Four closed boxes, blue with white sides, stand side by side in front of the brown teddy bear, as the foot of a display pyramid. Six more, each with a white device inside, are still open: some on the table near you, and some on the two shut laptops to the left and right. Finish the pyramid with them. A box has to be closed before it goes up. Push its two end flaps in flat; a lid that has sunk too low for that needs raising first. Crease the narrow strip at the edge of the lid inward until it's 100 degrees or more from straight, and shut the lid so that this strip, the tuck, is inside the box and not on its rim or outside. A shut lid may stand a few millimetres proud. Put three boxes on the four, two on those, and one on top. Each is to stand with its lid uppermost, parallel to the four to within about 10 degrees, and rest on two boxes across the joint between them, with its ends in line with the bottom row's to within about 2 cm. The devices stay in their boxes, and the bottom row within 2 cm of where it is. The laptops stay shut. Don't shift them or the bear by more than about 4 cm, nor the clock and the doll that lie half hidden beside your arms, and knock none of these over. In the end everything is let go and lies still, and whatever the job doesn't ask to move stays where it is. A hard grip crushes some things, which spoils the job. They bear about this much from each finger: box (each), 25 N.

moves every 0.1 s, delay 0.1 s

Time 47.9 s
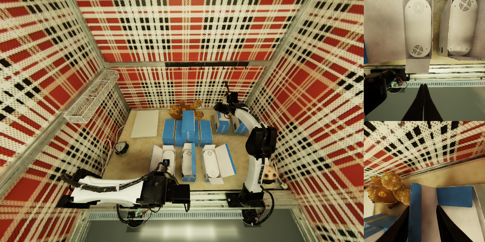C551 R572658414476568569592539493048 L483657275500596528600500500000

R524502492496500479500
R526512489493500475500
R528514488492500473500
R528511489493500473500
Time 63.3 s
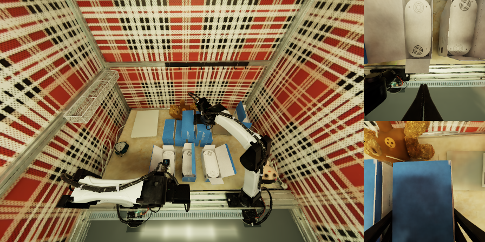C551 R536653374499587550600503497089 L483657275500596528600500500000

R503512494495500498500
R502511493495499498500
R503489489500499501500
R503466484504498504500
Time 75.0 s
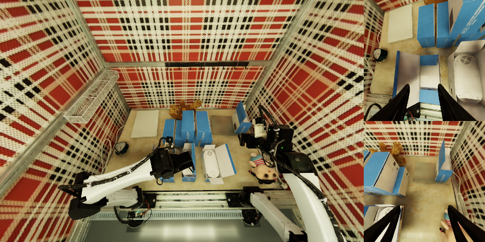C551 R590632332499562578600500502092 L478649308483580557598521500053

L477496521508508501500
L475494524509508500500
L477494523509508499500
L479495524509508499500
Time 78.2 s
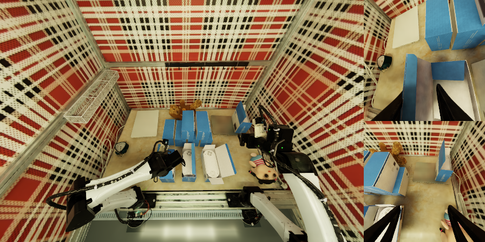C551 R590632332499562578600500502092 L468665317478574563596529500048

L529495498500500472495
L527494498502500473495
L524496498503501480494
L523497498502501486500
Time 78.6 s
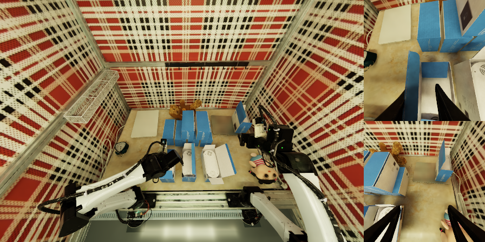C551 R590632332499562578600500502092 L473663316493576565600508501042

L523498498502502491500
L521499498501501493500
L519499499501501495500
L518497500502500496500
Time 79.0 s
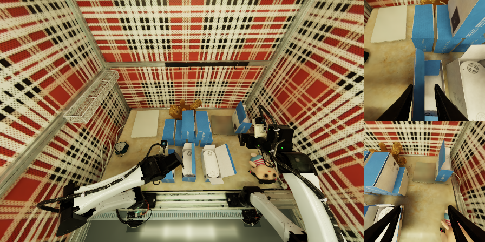C551 R590632332499562578600500502092 L477664315498575566600504499041

L515496501502500496500
L512494503502500495500
L510493504502499495500
L510493505502500495500
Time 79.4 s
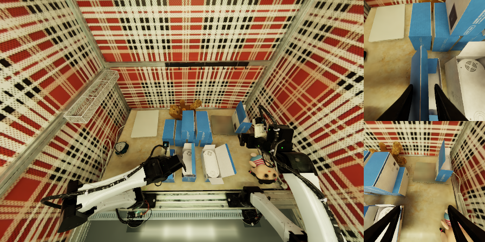C551 R590632332499562578600500502092 L478664314498575566600504499041

L510493505502500496500
L510493505502500496500
L509493504502500496500
L508494503502500497500
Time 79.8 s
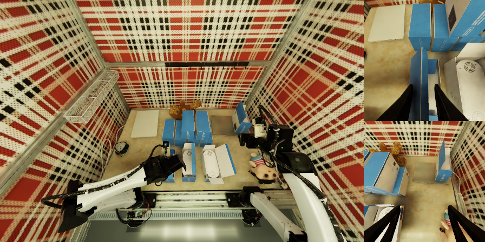C551 R590632332499562578600500502092 L479663314499575567600502500041

L505497502
L503499501
hold
hold
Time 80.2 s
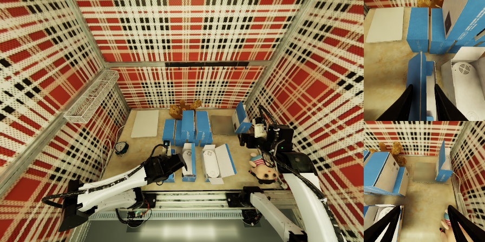C551 R590632332499562578600500502092 L481663315500574568600500500041

hold
hold
L509508498493501498495
L519515495486501497495
L521521498488501496493
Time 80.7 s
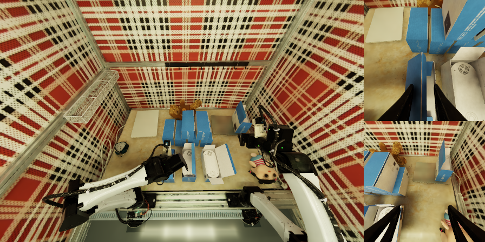C551 R590632332499562578600500502092 L483664315501576565600500499036

L517525501493500496493
L507527500497499496493
L502531498498499498493
L498534495497499500493
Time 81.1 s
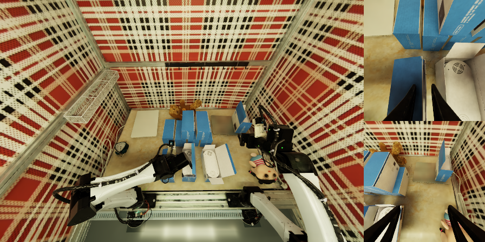C551 R590632332499562578600500502092 L487669316503578563600497499027

L498534494496500501493
L492527492495500504493
L485526488492501508493
L482509484490502508500
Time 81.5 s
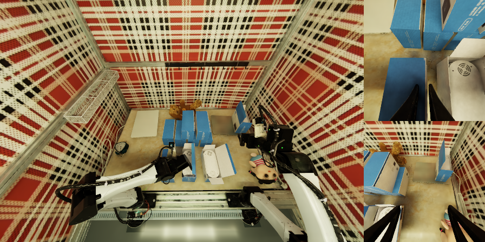C551 R590632332499562578600500502092 L487672316502576565600497501016

L481492481489502508500
L486490484490503501528
L493490490494502492528
L491498492495502490540
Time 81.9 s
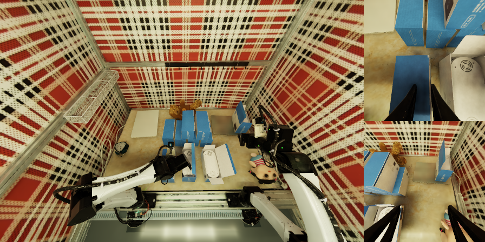C551 R590632332499562578600500502092 L485669314503579561600496500042

L488506493495501492526
L486513493495502495514
L491513494495502498500
L492511494496502498526
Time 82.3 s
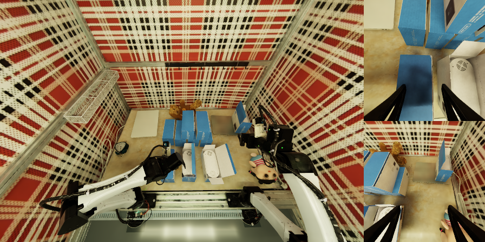C551 R590632332499562578600500502092 L482668313509579560599488501068

L493510495496502497526
L490511495497501496514
L489510495497501496500
L493509495497502497500
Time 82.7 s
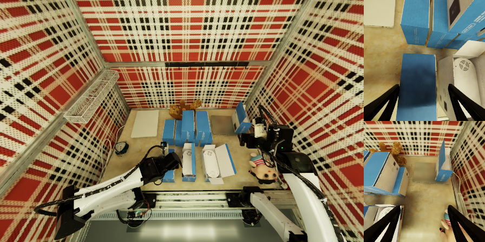C551 R590632332499562578600500502092 L480669313511579560599484502093

L496509496497502499500
L498509496497503500500
L498509496497503500500
L498509496497502500500
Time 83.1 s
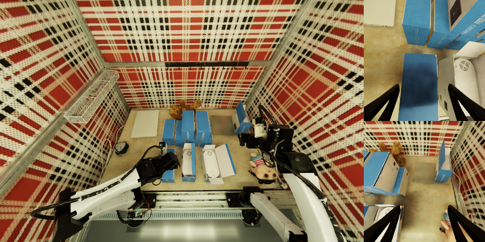C551 R590632332499562578600500502092 L479669313513579560599483502093

L497509495497502500500
L498507496497502500500
L499504497
hold
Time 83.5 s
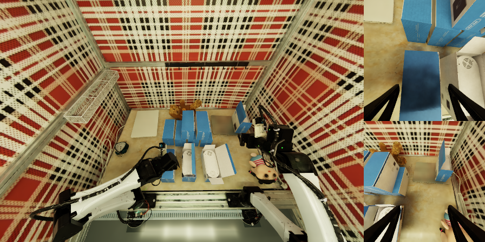C551 R590632332499562578600500502092 L479671312514581557599483501093

hold
hold
hold
hold
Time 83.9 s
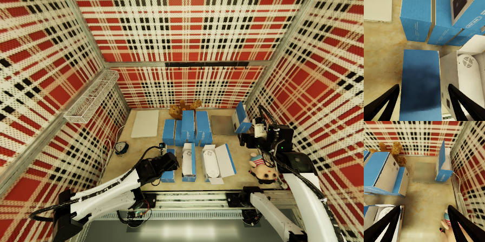C551 R590632332499562578600500502092 L479671312514581557599483500093

R495504493496500503500 L499501501500499501500
R490508486492501506500 L499503502
R486512480489502508500 L499514501497499505500
R484511476487503509500 L500524501494499509500
R478507473487502510500 L500536497491501514500
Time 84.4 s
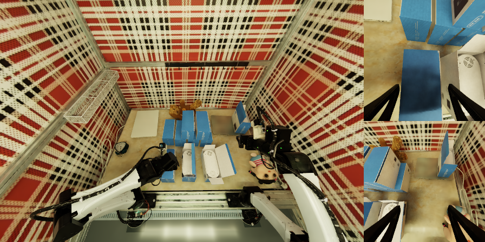C551 R586635328495569572600506502092 L479674312511583555599486501093

R475505470486502509500 L499540495490502516500
R472505468485502509495 L499527495493501511495
R474506466484503508495 L499514497496501506495
R478509466482504506493 L500503498499501502493
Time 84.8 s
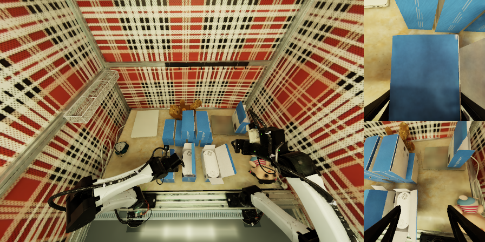C551 R576636320485576563599516504088 L478684311500588547600499501088

R480510465482505505493 L500500498500501501493
R482511465482505503493 L497501497499500502493
R483510464482506501493 L494501495498500503493
R484510464483506499493 L490490492497500506493
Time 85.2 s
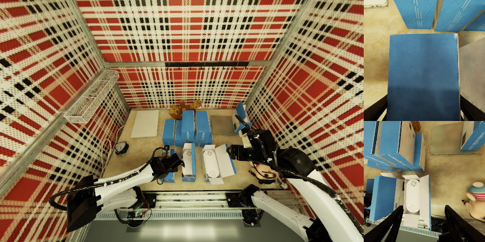C551 R567639310480585548598521503078 L478684311501588547600499501082

R485510465484507497493 L486478489496500507495
R484510468486507496493 L486464489496500507495
R482509472488508496493 L488453492497500506506
R486509475491508495493 L493445496500500503500
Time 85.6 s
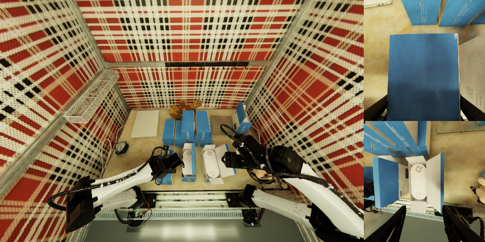C551 R558643299481592533598520501068 L475678308495590542600506500081

R490509477494508494493 L494443497500500502500
R495508479496508493493 L491446495500500503500
R497507479499506493493 L492447496500501503500
R497509480500504493493 L494448497501501502500
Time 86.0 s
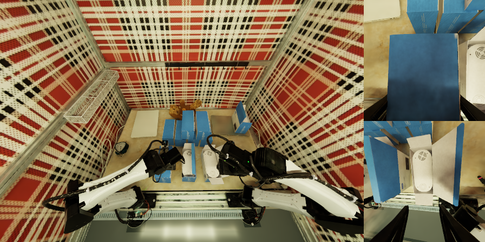C551 R551647292486595526599515498058 L475662308495590542600506499081

R496510480500502493493 L497447499501502501500
R501508488501502493493 L498463499
R500510488501502492493 L502467508501503501500
R499511487502501491493 L505469515502504500500
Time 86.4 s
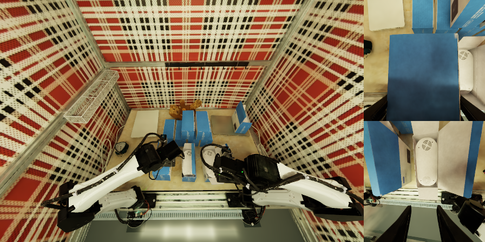C551 R547649286487596525599514499048 L476650308497590543600504497081

R496514482502498490493 L511462522503504498500
R494516481502498488493 L514465533506504495500
R492516481503499487493 L514473539507503495500
R494513485504500488493 L511482536506503496500
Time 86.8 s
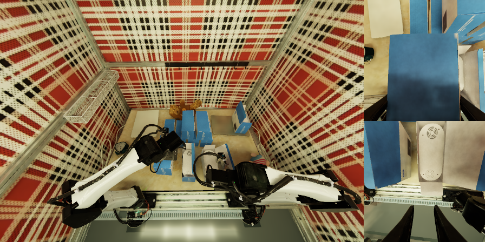C551 R542654278493597523600506505038 L479642316500590544600502495081

R499506493505501492493 L512486540506503496500
R505499501505502496493 L513484545507502495500
R507495505505502497493 L513484551507501495500
R507495505504501497493 L513484553507501495500
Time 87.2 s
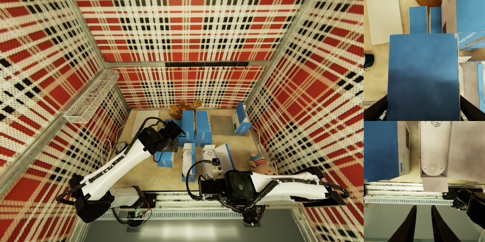C551 R540657275498597524600501504028 L480643327500590544600503495081

R507495504504500497493 L513484553507502495500
R507495504504500497493 L512484552507502495500
R507496503503500497493 L511483552508502495500
R506497502502500497493 L511484552508502496500
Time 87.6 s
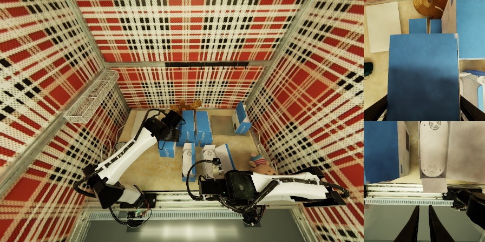C551 R540656276499597526600500504017 L481644341500590544600502495081

R505499501501500498493 L511484553507502496500
R503500500500500499494 L511484554507502496500
R501501500500500499495 L511484555508501495500
R500501500500500500495 L510484552509501495500
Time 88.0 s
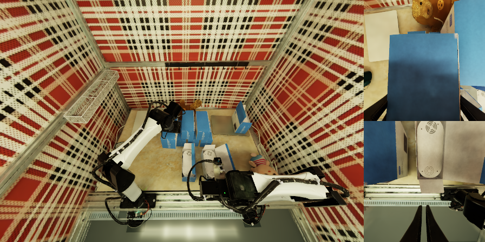C551 R542655277501596527600498504007 L483644355501590544600501495081

R500501500500500500495 L509484540508501496500
L509488535508501496500
L508492531508500496500
L507495530508500496500
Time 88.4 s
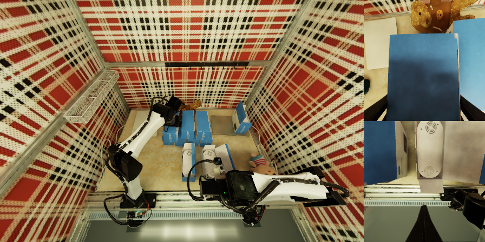C551 R542655277501596527600498504000 L484646364502589545600501494081

L506494529508499496500
L506492526509499495500
L506491523509499495500
L506491521509500495500
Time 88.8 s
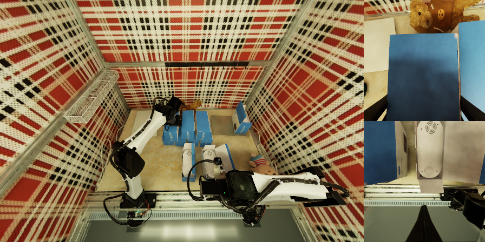C551 R542655277501596527600498504000 L484649368502589545600501495081

L505494518508500496500
L503498516506499497500
L503499516506499497500
L503497516506499497500
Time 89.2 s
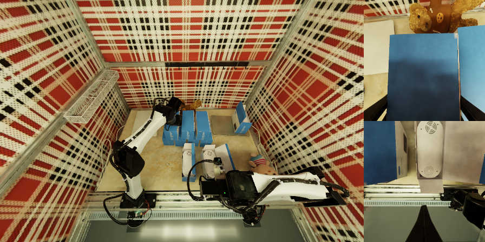C551 R542655277501596527600498504000 L484650369503588547600500495081

L503495515506499497500
L503493514506499497500
L504492513506500497500
L503492513506500497500
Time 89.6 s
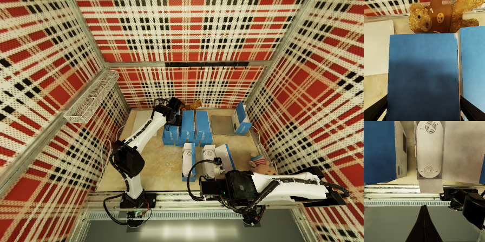C551 R542655277501596527600498504000 L484651370503588547600500495081

L503492512505499497500
L503492511505499498500
L502494508504499498500
L502494506503500499500
